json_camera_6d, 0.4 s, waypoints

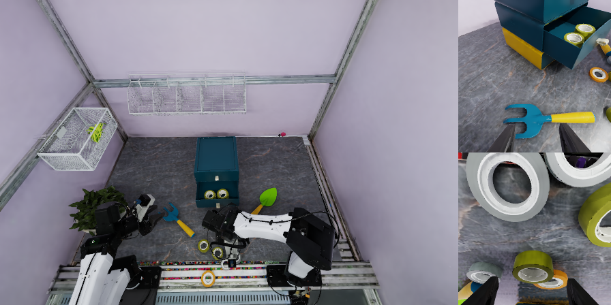R 8 345 831, 2 45 89, -100 4 0, 72. L -282 234 787, 58 -18 79, 75 51 -43, 45. Camera 899, -1 -64 -77
{"right": {"position": [0.008, 0.345, 0.831], "rotation": [0.037, 0.893, -0.448, -0.999, 0.041, 0.000], "gripper": 0.072}, "left": {"position": [-0.282, 0.234, 0.787], "rotation": [0.328, -0.841, -0.431, 0.745, 0.510, -0.429], "gripper": 0.045}}

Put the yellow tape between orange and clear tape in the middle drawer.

{"right": {"position": [0.007, 0.352, 0.849], "rotation": [0.036, 0.906, -0.423, -0.999, 0.036, -0.009], "gripper": 0.072}, "left": {"position": [-0.282, 0.234, 0.786], "rotation": [0.328, -0.841, -0.431, 0.745, 0.511, -0.429], "gripper": 0.046}}
